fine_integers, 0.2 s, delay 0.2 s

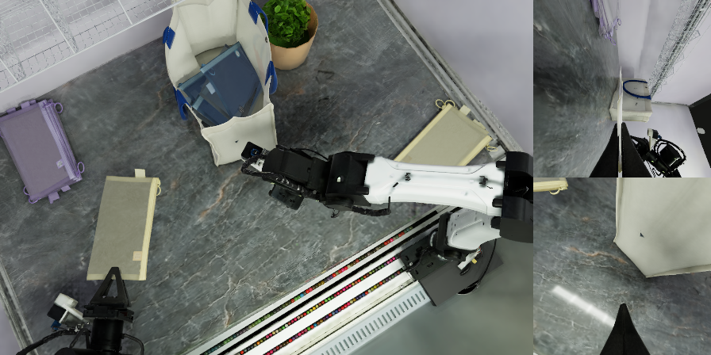R 297 -47 133, 49 20 -85, 52 -85 10, 0. L 290 328 100, 85 -51 -16, 14 -7 99, 3. Camera 102 87 1010, 22 -13 -97, -51 -86 0
29749,-4747,13282,-28396,-8520,-8539,0,28970,32796,9984,15463,8949,7406,330

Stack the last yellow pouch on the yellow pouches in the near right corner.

31300,-15747,20303,-28639,-4679,-9141,5,29026,32854,10038,15465,8935,7432,0
